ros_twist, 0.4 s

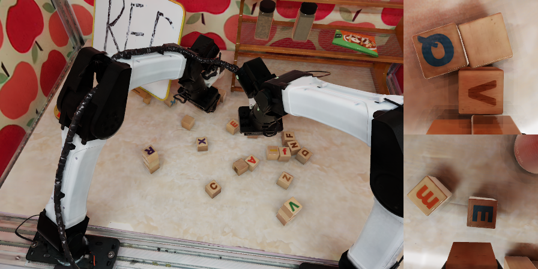R 343 -89 79, 34 5 -94, 16 -99 0, 29. L 453 59 37, 30 -18 -94, -52 -85 0, 59. Camera -118 -8 695, 57 7 -82, 12 -99 0

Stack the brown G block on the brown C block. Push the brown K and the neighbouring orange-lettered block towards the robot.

right_twist: {linear: {x: -0.097, y: 0.031, z: 0.064}, angular: {x: 0.01, y: -0.02, z: 0.36}}
right_gripper: {position: 0.018}
left_twist: {linear: {x: -0.044, y: -0.026, z: -0.002}, angular: {x: -0.01, y: 0.01, z: -0.01}}
left_gripper: {position: 0.048}
